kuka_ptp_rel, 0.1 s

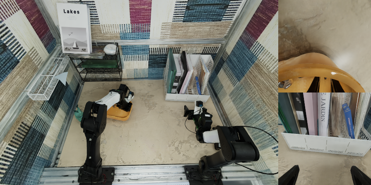R joints -3 87 15 61 -1 -2, 377 -316 110, 97 -2 -22, -1 -100 3, 89. L joints -18 121 90 -46 10 12, 419 138 27, 13 -24 -96, -52 -84 14, 21. Camera -106 52 891, 62 0 -78, -2 -100 -1

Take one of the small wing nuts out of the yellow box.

L: PTP_REL {A1 0.03, A2 -0.03, A3 -0.09, A4 0.01, A5 0.01, A6 0.02}
L: GRIP(19.2)
